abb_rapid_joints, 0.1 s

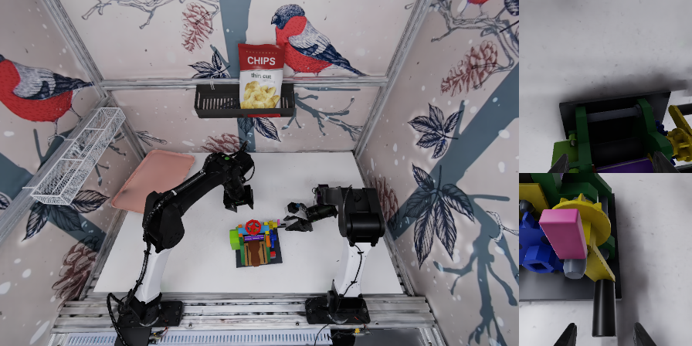R joints -1 116 63 -47 -56 -101, 303 -169 45, -8 84 -54, 100 8 -2, 36. L joints -37 127 120 -79 14 -41, 332 5 127, -9 -22 -97, 8 -97 21, 60. Camera -127 -58 881, 64 0 -77, -1 -100 -1
T_ROB_R: MoveAbsJ [-1.2,115.6,63.0,-47.0,-56.1,-100.7], vmax, fine, tool0;
T_ROB_R: g_MoveTo 36.2;
T_ROB_L: MoveAbsJ [-36.8,127.4,120.0,-78.8,13.5,-41.4], vmax, fine, tool0;
T_ROB_L: g_MoveTo 59.7;

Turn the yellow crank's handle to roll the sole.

T_ROB_R: MoveAbsJ [0.1,114.6,60.8,-42.1,-56.3,-97.9], vmax, fine, tool0;
T_ROB_R: g_MoveTo 36.9;
T_ROB_L: g_MoveTo 60.1;
